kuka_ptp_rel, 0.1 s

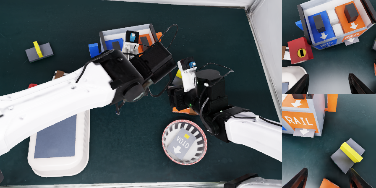R joints 18 82 26 16 0 0, 340 -194 64, 73 23 -64, 30 -95 0, 68. L joints -57 111 96 -54 -31 -45, 321 -18 159, 60 3 -80, -7 -99 -10, 66. Camera 1 2 714, 43 -10 -90, -5 -99 9

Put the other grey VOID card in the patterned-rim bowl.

R: PTP_REL {A1 2.53, A2 2.77, A3 1.91, A4 0.57, A5 2.18, A6 1.67}
R: GRIP(68.1)
L: PTP_REL {A1 1.45, A2 0.41, A3 0.60, A4 0.21, A5 -1.13, A6 -0.64}
L: GRIP(65.5)
